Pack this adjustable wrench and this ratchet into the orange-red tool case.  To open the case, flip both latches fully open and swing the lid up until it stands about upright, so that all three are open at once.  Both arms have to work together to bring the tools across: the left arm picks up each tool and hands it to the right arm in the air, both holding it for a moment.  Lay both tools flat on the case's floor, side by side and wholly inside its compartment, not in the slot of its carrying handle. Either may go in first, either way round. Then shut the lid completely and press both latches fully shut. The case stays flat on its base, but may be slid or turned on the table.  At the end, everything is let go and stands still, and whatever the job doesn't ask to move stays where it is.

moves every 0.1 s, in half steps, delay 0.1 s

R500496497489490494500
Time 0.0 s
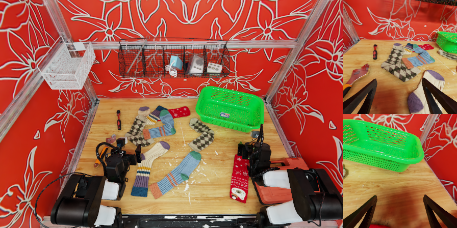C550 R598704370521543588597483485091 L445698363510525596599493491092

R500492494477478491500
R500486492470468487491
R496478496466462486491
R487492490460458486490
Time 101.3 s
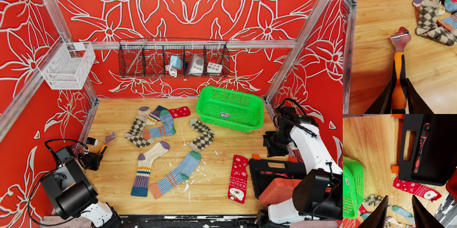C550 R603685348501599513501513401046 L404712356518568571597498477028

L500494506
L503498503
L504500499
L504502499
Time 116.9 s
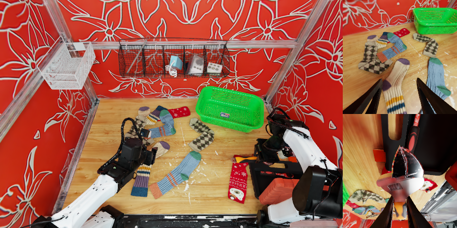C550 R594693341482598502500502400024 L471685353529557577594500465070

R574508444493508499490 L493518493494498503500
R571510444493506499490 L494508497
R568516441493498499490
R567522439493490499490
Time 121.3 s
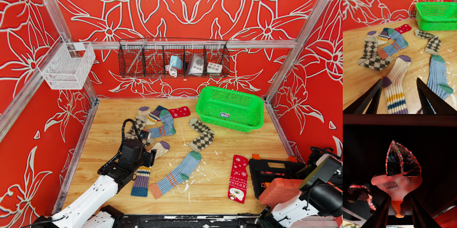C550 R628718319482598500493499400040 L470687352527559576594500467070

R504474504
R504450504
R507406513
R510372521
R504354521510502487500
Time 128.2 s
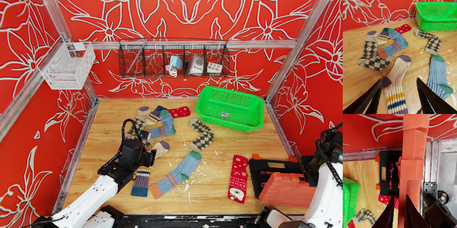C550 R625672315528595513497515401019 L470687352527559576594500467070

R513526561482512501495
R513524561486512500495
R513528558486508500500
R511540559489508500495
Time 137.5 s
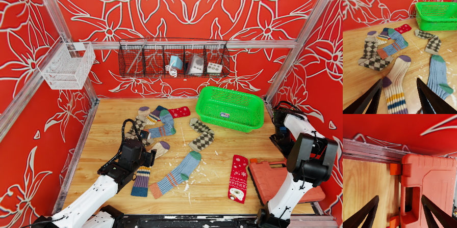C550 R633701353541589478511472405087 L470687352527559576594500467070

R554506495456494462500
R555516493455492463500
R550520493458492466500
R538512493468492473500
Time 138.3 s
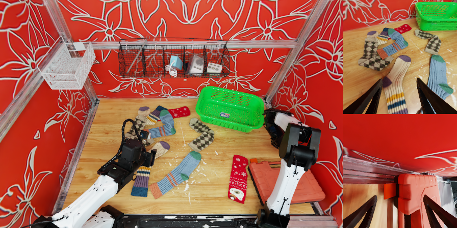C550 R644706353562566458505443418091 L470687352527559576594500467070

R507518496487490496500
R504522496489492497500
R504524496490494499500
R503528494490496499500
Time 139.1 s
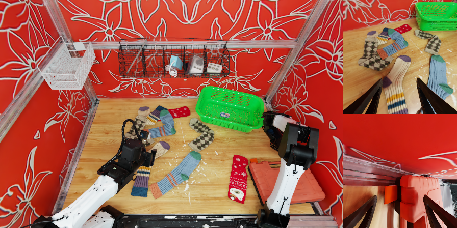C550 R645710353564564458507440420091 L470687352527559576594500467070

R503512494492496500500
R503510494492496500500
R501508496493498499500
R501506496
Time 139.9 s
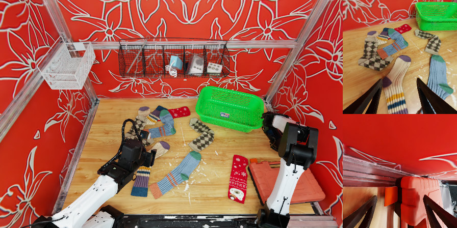C550 R646711352566562457507439421091 L470687352527559576594500467070

R497504497
R496500499
R494500497
R494502497
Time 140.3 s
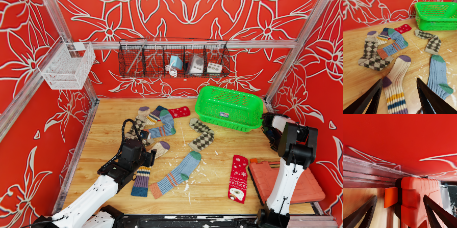C550 R646711352566561457507437422091 L470687352527559576594500467070

R493500490
R493500482
R493500476
R493500476
R494494486506502506500
R494486491507502507500
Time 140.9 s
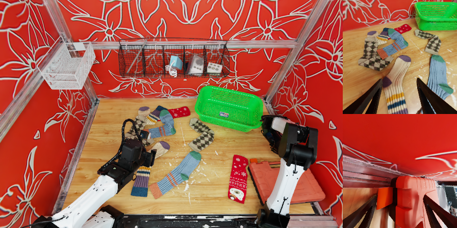C550 R646711349568558456506435424091 L470687352527559576594500467070

R494478489506502509500
R494472483506502509500
R494466477506502509500
R497460475504500507500
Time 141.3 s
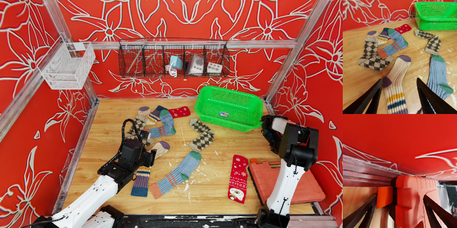C550 R645711348567559456506436423091 L470687352527559576594500467070

R499458470508506506500
R502458467513510504500
R503460466514512503500
R504464467513512501500
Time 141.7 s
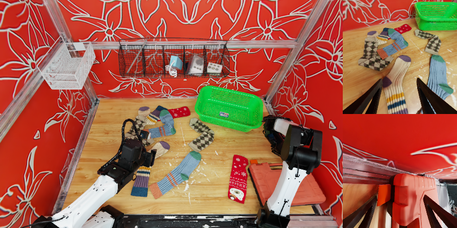C550 R644709345565562456507438422092 L470687352527559576594500467070

R503468472513510501500
R504472473511508500500
R504472473510506499500
R506472477510504499500
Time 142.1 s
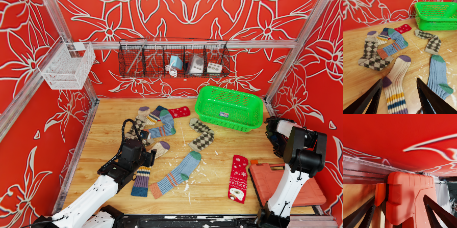C550 R644708341563564455505439421092 L470687352527559576594500467070

R509472486510504499500
R509472492510504499500
R507472493508502497500
R507472493508502497500
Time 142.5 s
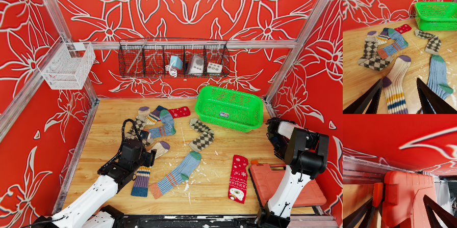C550 R644708339562564455504440420092 L470687352527559576594500467070

R509472494508502497500
R507470496507502499500
R507472496506502497500
R504476499
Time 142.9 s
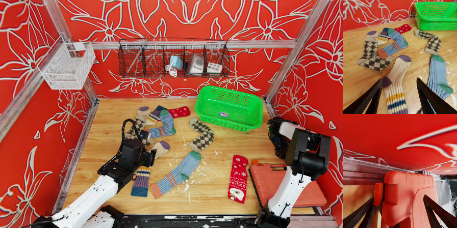C550 R645707338561566456503443418092 L470687352527559576594500467070

R504484499
R503492500
R504498501
R504498501
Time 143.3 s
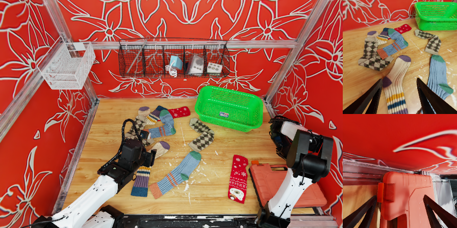C550 R645705338561566457503444417092 L470687352527559576594500467070

R504498501
R503498503
R503500503
R503502503
R503504503
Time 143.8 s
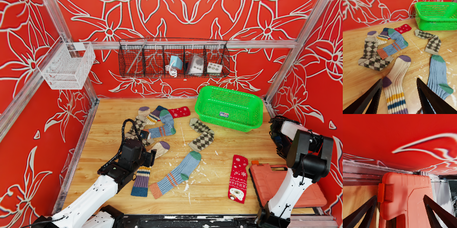C550 R645704338562565456503443418092 L470687352527559576594500467070

R501504504
R501504504
R500504503
R500506503
R499506501
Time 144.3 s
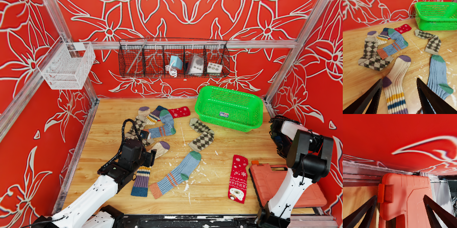C550 R645704338563565456502443418092 L470687352527559576594500467070

R499506501
R499506501
R499506501
R499506501
R499500501501506501500
R501494501501512501500
R500492497501510501500
R497494489501508501500
R492498480
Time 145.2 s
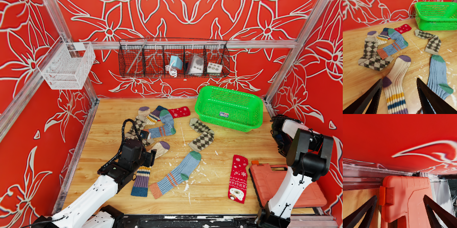C550 R647703339562564455500443418092 L470687352527559576594500467070

R492500480
R492500477
R490496476
R492494477
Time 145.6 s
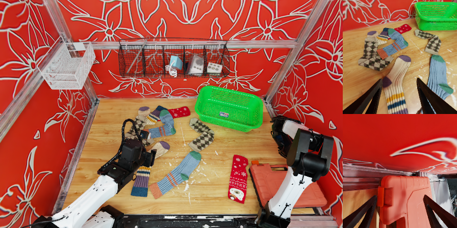C550 R647704338561564454499442418092 L470687352527559576594500467070

R492490480
R492490483
R493490484
R493490484
R493490484
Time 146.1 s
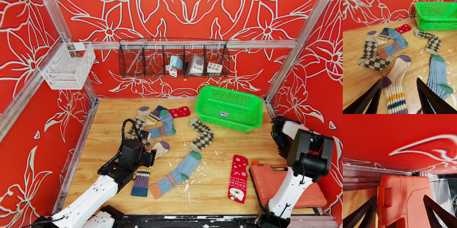C550 R646704337561564454499442418092 L470687352527559576594500467070

R492492486
R493494490
R493498493
R494500494
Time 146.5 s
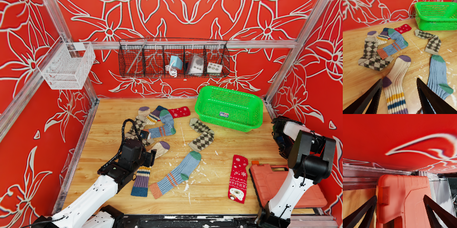C550 R646703336561565455498444417092 L470687352527559576594500467070

R496500496
R496500496
R496500496
R496500496
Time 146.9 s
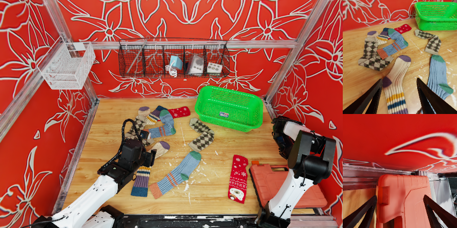C550 R646703336561565455498444417092 L470687352527559576594500467070

R497500497
hold
hold
hold
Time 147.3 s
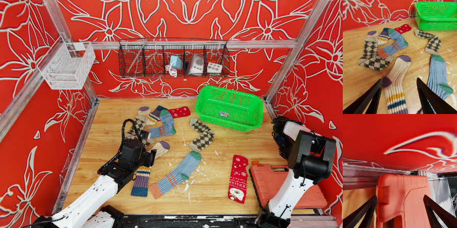C550 R646703335560565454498443418092 L470687352527559576594500467070

hold
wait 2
R484504527503498503500
R469506551504498504500
R470506552
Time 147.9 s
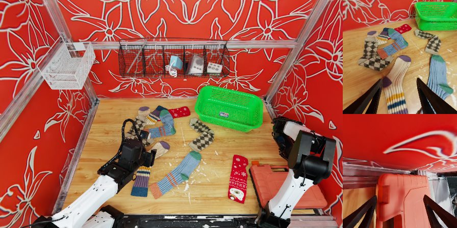C550 R645702335559566453499443418092 L470687352527559576594500467070

R455512556511498506500
R439516546516498510500
R423514548517498514500
R442510546518500510500
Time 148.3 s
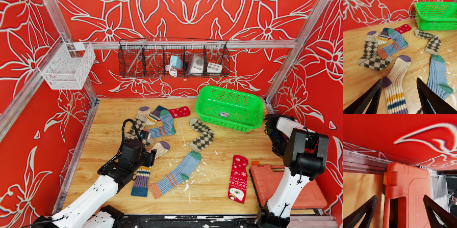C550 R636702340557569454505442419092 L470687352527559576594500467070

R439510538518504507500
R433512529516506507500
R416512527514506509500
R433510527514506506500
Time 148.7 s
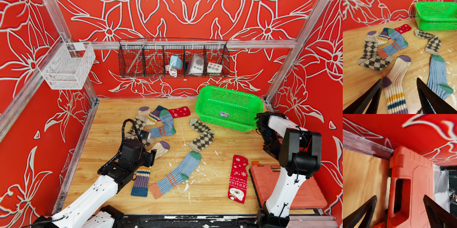C550 R625703342552573456510444418092 L470687352527559576594500467070

R433510524514508506500
R428512524514510506500
R421512525514508506500
R431512527514508506500
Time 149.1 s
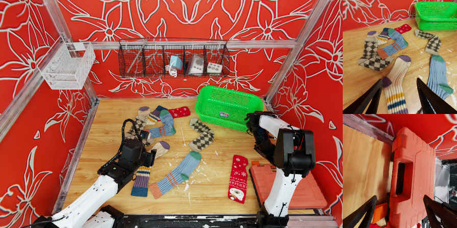C550 R614703342548576456511445417092 L470687352527559576594500467070

R443520522508502500500
R455524522506498497500
R457528522501494496500
R470526524501496496500
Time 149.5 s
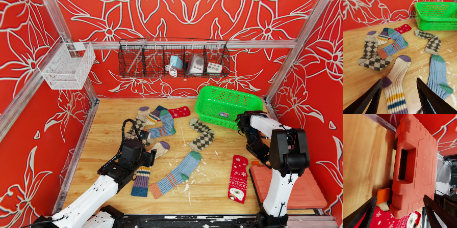C550 R605703342548576457513445418092 L470687352527559576594500467070

R487530521500492492500
R496532521499488487500
R499532521497486486500
R503534520499488487500
